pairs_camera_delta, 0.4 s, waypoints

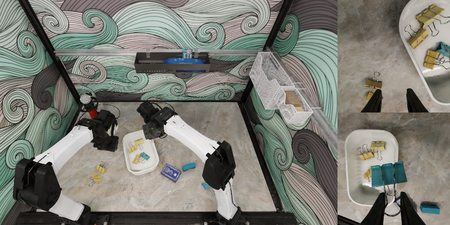R -76 101 838, -20 31 93, 93 -22 28, 19. L -281 175 863, 4 50 87, 99 11 -11, 37. Camera 893, 0 -66 -75

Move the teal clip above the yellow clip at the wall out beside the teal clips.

R: position x=+148 y=+53 z=-28 rotation rx=-6.1 ry=+9.3 rz=+7.9 grip=-19 | L: position x=+84 y=-53 z=+29 rotation rx=-2.7 ry=-18.0 rz=-19.6 grip=+1
